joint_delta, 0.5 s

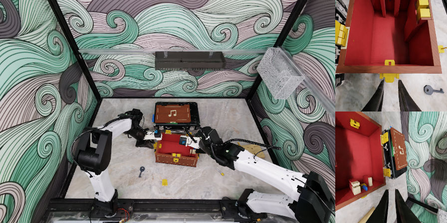R joints 45 70 45 -16 19 -53, 289 -95 180, 75 27 -60, 65 -14 75, 15. L joints -14 105 68 -50 34 82, 303 132 73, -7 -56 -83, -99 12 0, 29. Camera -139 40 871, 65 1 -76, 0 -100 0

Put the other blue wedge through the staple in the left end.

R500500500500500500501 L575471538430470463501
